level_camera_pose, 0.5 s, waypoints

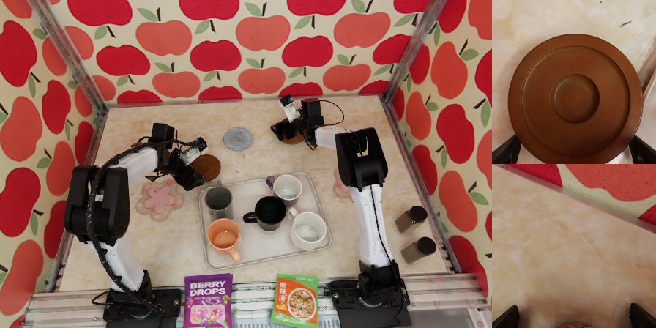R 123 877 755, -50 56 66, 80 0 60, 92. L -185 844 513, 41 87 28, 64 -5 -77, 92. Camera 890, -1 84 54, 100 2 0
R531719439450556566580500560092 L454711378541587528564495423092

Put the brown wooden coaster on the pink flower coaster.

R550725434447563557575503566092 L442705373529583548585502447088
